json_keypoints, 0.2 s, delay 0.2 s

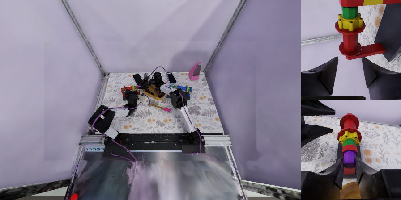R 462 133 126, -20 98 -1, 98 20 5, 24. L 384 228 141, 94 18 -27, -27 -6 -96, 54. Camera -174 11 958, 51 2 -86, 1 -100 -2
{"right": {"points": [486.1, 15.6, 126.3, 440.2, 128.7, 124.4, 483.4, 137.6, 126.6]}, "left": {"points": [270.8, 206.5, 173.8, 374.1, 226.0, 105.2, 394.0, 230.5, 176.5]}}

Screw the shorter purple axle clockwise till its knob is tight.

{"right": {"points": [487.3, 14.1, 127.2, 431.6, 125.1, 124.3, 494.4, 138.1, 128.1]}, "left": {"points": [260.8, 206.7, 183.0, 364.1, 226.3, 114.3, 384.1, 230.7, 185.5]}}
